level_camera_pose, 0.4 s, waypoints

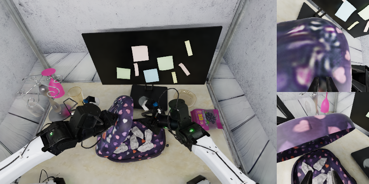R 3 619 378, -84 36 40, 44 3 90, 27. L -117 582 361, 49 56 67, 70 -71 8, 10. Camera 888, -2 76 65, 100 3 0
R501655345416536540544503590027 L471646340549556567570429508010

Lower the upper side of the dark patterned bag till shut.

R511665346416532544546501589016 L489652344547551572565425511013
